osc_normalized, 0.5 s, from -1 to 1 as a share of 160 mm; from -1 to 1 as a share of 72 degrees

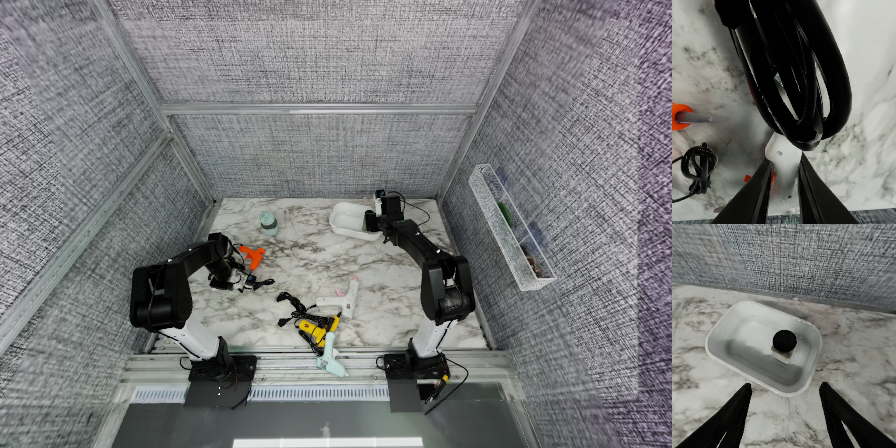R 488 -215 162, 74 14 -66, 17 -98 -1, 67. L 278 346 21, -1 0 -100, -98 19 1, 25. Camera -125 -48 887, 63 -1 -78, -1 -100 0

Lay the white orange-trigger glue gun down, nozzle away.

[0.000, 0.000, 0.000, 0.000, 0.000, 0.000, -0.51, 0.001, -0.001, 0.000, -0.001, -0.002, 0.002, 1.00]
